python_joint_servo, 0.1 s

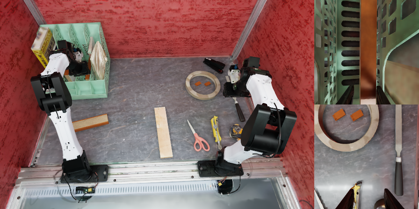R joints -17 85 68 -52 -7 -15, 325 -386 153, 37 -1 -93, -1 -100 0, 40. L joints 11 133 116 -49 14 3, 543 370 91, 42 -16 -89, 5 -98 19, 31. Camera -164 -1 848, 53 -3 -85, -4 -100 1
right.servo_j([-0.294, 1.489, 1.182, -0.901, -0.121, -0.258])
right.gripper.move(0.040)
left.servo_j([0.200, 2.320, 2.023, -0.864, 0.248, 0.045])
left.gripper.move(0.031)

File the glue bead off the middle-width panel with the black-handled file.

left.servo_j([0.214, 2.315, 2.164, -1.008, 0.243, 0.060])
left.gripper.move(0.030)
